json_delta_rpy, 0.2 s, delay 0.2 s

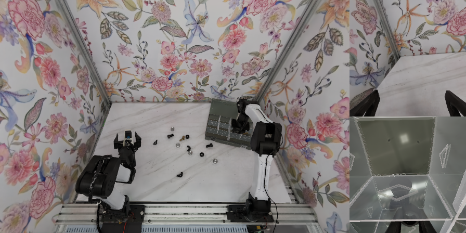R 446 -343 39, -6 -1 -100, -29 -96 3, 24. L 361 329 143, 96 29 -5, 27 -94 -23, 95. Camera -126 57 890, 64 0 -77, 0 -100 0

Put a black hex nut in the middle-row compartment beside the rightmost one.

{"right": {"position": {"x": 0.6, "y": 0.4, "z": -0.2}, "rotation": {"roll": 0.0, "pitch": -0.2, "yaw": 0.0}, "grip": 0.00}}
